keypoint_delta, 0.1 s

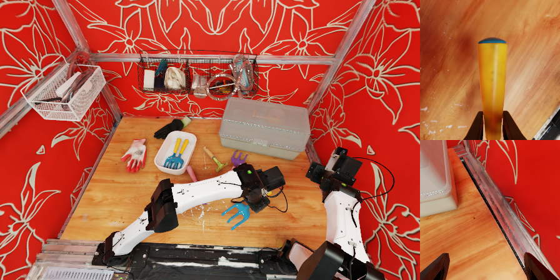R 446 633 369, 37 66 65, 87 0 -49, 80. L 173 695 278, 26 96 14, 51 -1 -86, 20. Camera 794, 0 76 65, 100 1 0

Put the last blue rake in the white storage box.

R500500500496500502504500498 L493485499481503516501502482
